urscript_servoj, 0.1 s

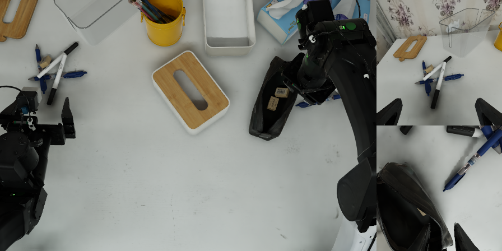R joints 7 128 114 -81 4 51, 413 -264 96, -5 -8 -100, -69 -72 10, 29. L joints -2 85 22 42 -5 6, 383 304 107, 93 5 -37, 0 -99 -13, 89. Camera 153 6 868, 23 -2 -97, 0 -100 2
servoj([0.1202, 2.2275, 1.9855, -1.4055, 0.0773, 0.8882]) # right
rq_move(172) # right
servoj([-0.0329, 1.4846, 0.3766, 0.7312, -0.0825, 0.1029]) # left
rq_move(0) # left

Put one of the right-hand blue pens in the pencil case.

servoj([0.0656, 2.1626, 1.9331, -1.3518, 0.1385, 1.0883]) # right
rq_move(173) # right
